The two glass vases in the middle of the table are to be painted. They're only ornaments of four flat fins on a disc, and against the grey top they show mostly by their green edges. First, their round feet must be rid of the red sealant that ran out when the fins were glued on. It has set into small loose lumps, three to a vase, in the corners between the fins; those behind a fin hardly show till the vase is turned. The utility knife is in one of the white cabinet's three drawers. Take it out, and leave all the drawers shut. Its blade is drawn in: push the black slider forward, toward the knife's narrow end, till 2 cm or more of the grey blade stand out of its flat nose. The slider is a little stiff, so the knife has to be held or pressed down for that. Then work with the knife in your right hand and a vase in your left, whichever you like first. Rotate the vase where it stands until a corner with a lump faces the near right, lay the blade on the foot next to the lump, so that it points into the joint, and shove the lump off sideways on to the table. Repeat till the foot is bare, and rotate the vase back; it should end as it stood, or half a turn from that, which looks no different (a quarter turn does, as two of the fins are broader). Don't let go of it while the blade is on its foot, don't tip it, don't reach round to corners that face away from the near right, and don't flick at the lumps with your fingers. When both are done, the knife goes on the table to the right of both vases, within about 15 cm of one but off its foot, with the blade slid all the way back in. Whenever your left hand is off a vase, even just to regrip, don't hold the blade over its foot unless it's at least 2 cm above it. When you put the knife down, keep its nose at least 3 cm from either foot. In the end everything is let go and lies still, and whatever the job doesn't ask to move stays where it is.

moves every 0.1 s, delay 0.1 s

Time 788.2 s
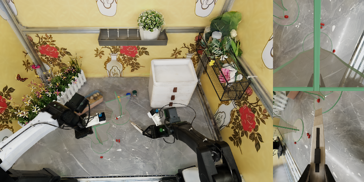C550 R517700344424564516563565541025 L451681336529595511534500406005

L498513497
L498515496
L497514495
L497512496
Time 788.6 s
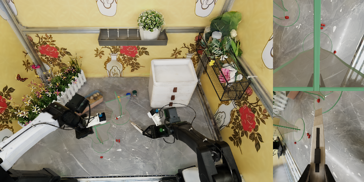C550 R517700344424564516563565541025 L451682336529595511534501406005

L498510496
L498509496
L497508495
L497509495497500502540
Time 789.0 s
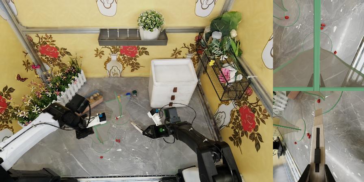C550 R516700344424563516563565542025 L451683336530595512534501406005

L497507495498500502540
L497506496498499502527
L495507494497499503500
L494506494497499503500
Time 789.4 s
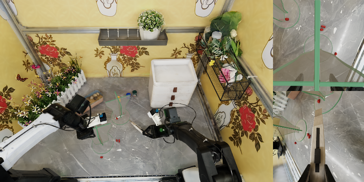C550 R516700344424563516563565542025 L452683337531594512533501406043

L494505495497500503500
L493489495503499499500
L492474495509499496500
L491461496514498493500
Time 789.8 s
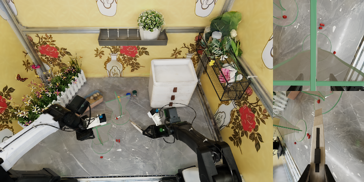C550 R517700344425564516564565542025 L451683335531594512534501406044

L491456497516498491500
L500463511510498493500
L508468526504497494500
L522475546497498496500
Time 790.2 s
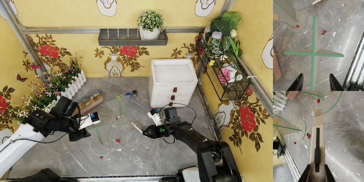C550 R517700344425564516564565542025 L449672333538589526535512407044

L530482555492498497500
L534489559491499498500
L534494558492499498500
L532500557496498500500
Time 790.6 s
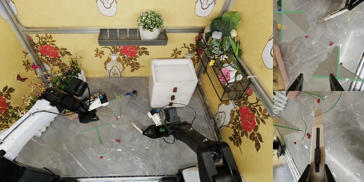C550 R517700344425564516564565542025 L459665353539589521537506407044

L531505557498498502500
L527509550500498504500
L522510545502498505500
L515509532502498505500
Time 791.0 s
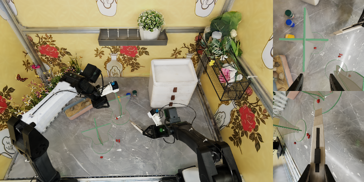C550 R517700344425564516564565542025 L468667371538590520539504408044

L510506525502499505500
L505505519502499504500
L503505515501499503500
L501506509500499503500
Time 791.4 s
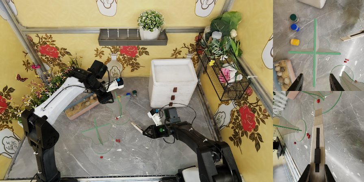C550 R517700344425564516564565542025 L472668378536591522539506408044

L500505507
L500505506
L500505506
L501504506
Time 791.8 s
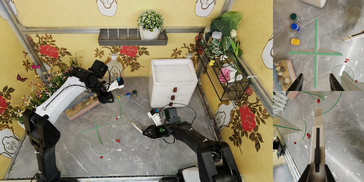C550 R517700344425564516564565542025 L472668378535591521539506408044

L501504506
L500504505
L500503503
L500501502
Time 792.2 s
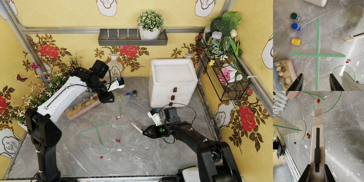C550 R517700344425564516564565542025 L472669379534592522540507408044

hold
hold
hold
hold
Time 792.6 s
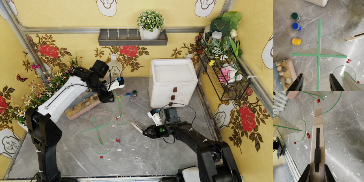C550 R517700344425564516564565541025 L472669380533592522540507409044

hold
L501511500498500501500
L503521500496501503500
L503521500496501502500
L503525500495501503500
L502523500495501503500
L503523500495501503500
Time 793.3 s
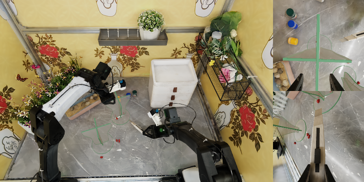C550 R517700344425564516564565541025 L473674380532593518539505408044

L502518499497501502500
L502514499498501501500
L501510499498500501500
L501512500
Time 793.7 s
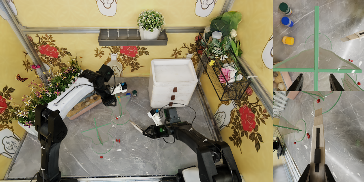C550 R517700344425564516564565541025 L474680380530594514539502408044

L501514499497500502500
L501515499497501502500
L501514499497501502500
L501512499
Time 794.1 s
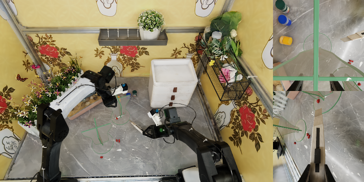C550 R517700344425564516564565541025 L474683380528595512539500408044

L500508499
L500504499
L500504499
L500504499
L500504499
L500504499
L500504499
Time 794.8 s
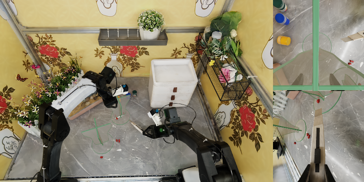C550 R517700344425564516564565541025 L474684380528595511538499408044

L499503499
L499502499
hold
hold
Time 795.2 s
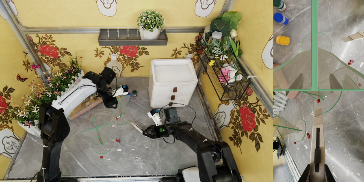C550 R517700344425564516564565541025 L474685380528596510538499408044

hold
L500499500500500500460
L500499500500500500460
L500499500500500500478
